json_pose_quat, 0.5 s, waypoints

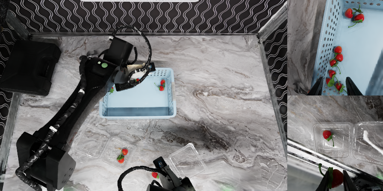R 84 -73 116, 12 4 -99, 48 -88 2, 23. L 477 69 117, 33 -25 -91, -93 -23 -27, 38. Camera 179 29 772, 32 -2 -95, -1 -100 2
{"right": {"position": [0.084, -0.073, 0.116], "rotation": [0.006, -0.967, -0.249, -0.062], "gripper": 0.023}, "left": {"position": [0.477, 0.069, 0.117], "rotation": [0.009, -0.757, 0.619, -0.211], "gripper": 0.038}}

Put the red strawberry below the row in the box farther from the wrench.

{"right": {"position": [0.087, -0.063, 0.055], "rotation": [0.019, -0.965, -0.253, -0.070], "gripper": 0.018}, "left": {"position": [0.485, 0.061, 0.055], "rotation": [0.008, -0.757, 0.618, -0.209]}}
